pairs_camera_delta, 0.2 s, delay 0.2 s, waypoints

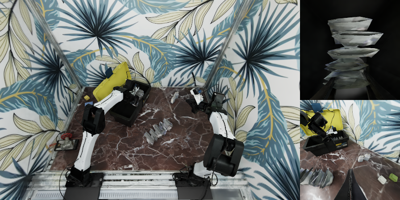R 237 5 841, -62 -30 72, 74 -52 42, 0. L -125 3 1042, 19 22 96, 91 33 -26, 56. Camera 894, 0 -62 -78

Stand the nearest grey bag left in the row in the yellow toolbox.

R: position x=+0 y=+0 z=-1 rotation rx=-0.4 ry=+0.2 rz=+0.4 | L: position x=+0 y=+0 z=+0 rotation rx=-0.3 ry=+0.1 rz=+0.4 grip=+17
